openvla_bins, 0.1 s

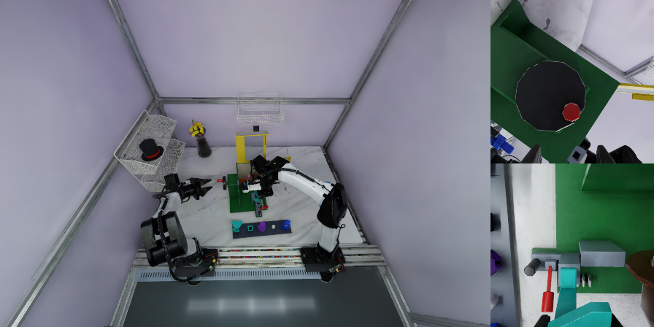R 74 159 822, -23 63 74, -11 -77 62, 33. L -190 108 838, 79 -22 58, -6 -96 -28, 37. Camera 892, 1 -62 -78

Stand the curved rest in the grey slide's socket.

128 128 128 128 128 128 59 128 128 128 128 128 128 102
